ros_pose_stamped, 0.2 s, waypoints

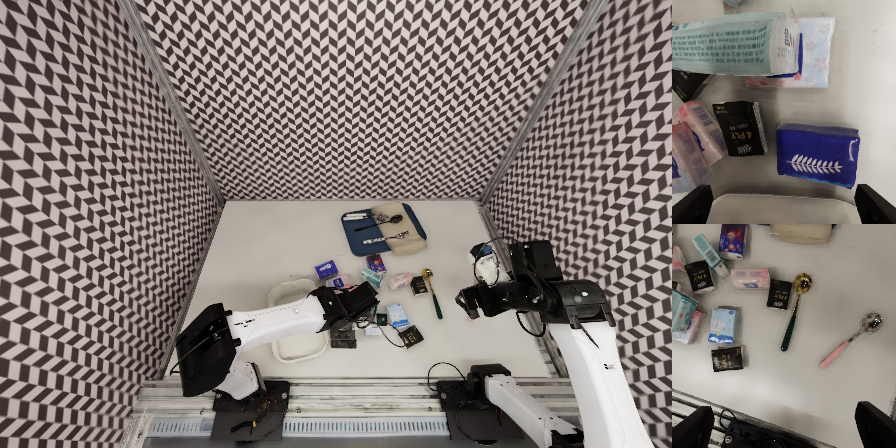R 179 -268 257, 44 16 -88, 34 -94 0, 89. L 174 43 87, 28 -15 -95, -96 1 -28, 89. Camera -113 69 885, 63 0 -77, 0 -100 -1
right_pose: {position: {x: 0.1786, y: -0.2679, z: 0.2572}, orientation: {x: -0.955, y: -0.170, z: -0.238, w: 0.040}}
right_gripper: {position: 0.0888}
left_pose: {position: {x: 0.1741, y: 0.0434, z: 0.0874}, orientation: {x: -0.685, y: 0.711, z: -0.154, w: 0.047}}
left_gripper: {position: 0.0888}

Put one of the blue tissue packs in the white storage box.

right_pose: {position: {x: 0.1785, y: -0.2679, z: 0.2572}, orientation: {x: -0.955, y: -0.170, z: -0.238, w: 0.040}}
left_pose: {position: {x: 0.1675, y: 0.0418, z: 0.0747}, orientation: {x: -0.700, y: 0.705, z: -0.090, w: -0.070}}
left_gripper: {position: 0.0836}
